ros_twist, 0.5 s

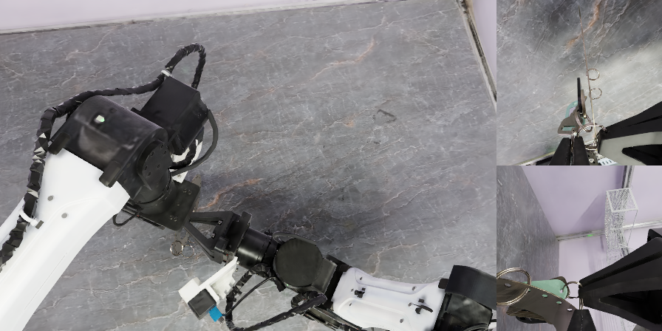R 248 84 165, 50 86 0, 15 -9 99, 2. L 262 114 179, -5 4 -100, -50 -87 -1, 2. Camera 127 3 741, 33 -3 -94, -11 -99 0

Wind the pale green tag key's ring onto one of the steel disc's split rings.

right_twist: {linear: {x: 0.006, y: 0.010, z: -0.001}, angular: {x: 0.00, y: 0.00, z: 0.00}}
right_gripper: {position: 0.000}
left_twist: {linear: {x: 0.002, y: -0.001, z: 0.000}, angular: {x: 0.00, y: 0.00, z: 0.00}}
left_gripper: {position: 0.000}
